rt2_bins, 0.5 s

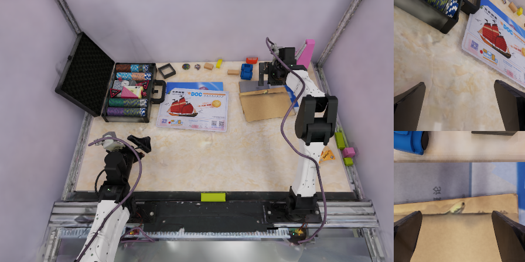R 575 -292 85, 66 7 -75, 6 -100 -4, 88. L 254 281 106, 96 -2 -27, 14 -82 56, 88. Camera -158 27 953, 48 2 -88, 0 -100 -2

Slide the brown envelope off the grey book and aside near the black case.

0 151 127 104 122 135 137 0 128 128 128 128 128 128 0
